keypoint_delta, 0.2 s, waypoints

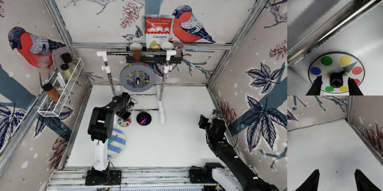R 429 738 416, 22 39 89, 96 7 -27, 58. L -135 870 475, 1 100 2, 84 1 -55, 40. Camera 894, 1 77 63, 100 -1 0

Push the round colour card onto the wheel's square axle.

R500500500496500501504500499 L499506497497500498504501493
